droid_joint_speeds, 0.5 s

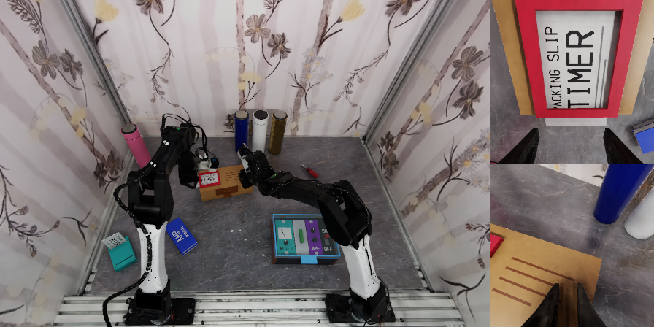R joints 38 124 88 -3 7 5, 473 46 88, 67 38 -64, 50 -87 0, 19. L joints -5 129 117 -77 5 73, 439 253 88, 0 -6 -100, -98 -19 1, 66. Camera -116 62 882, 62 -2 -78, -1 -100 1

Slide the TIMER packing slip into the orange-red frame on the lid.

[0.00, 0.00, -0.01, 0.00, 0.00, 0.00, 0.81, 0.00, 0.00, 0.01, 0.00, -0.01, 0.00, 0.34]
